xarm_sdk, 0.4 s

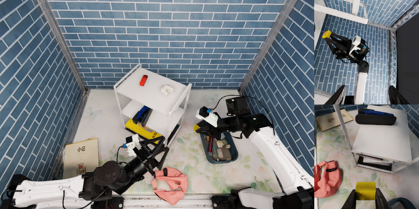R 263 -137 258, 27 72 -64, 95 -31 4, 27. L 123 33 379, 63 -76 14, 9 25 96, 64. Camera -125 63 893, 64 -2 -77, -1 -100 1
right.set_servo_cartesian([263.3, -136.8, 258.4, 176.5, -50.3, 74.4])
right.set_gripper_position(251)
left.set_servo_cartesian([122.6, 33.4, 379.3, 81.8, 12.9, 37.9])
left.set_gripper_position(586)

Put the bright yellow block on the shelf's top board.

right.set_servo_cartesian([182.8, -88.6, 362.1, 177.2, -73.4, 66.3])
right.set_gripper_position(152)
left.set_servo_cartesian([121.6, 30.0, 375.0, 82.6, 12.4, 37.4])
left.set_gripper_position(597)
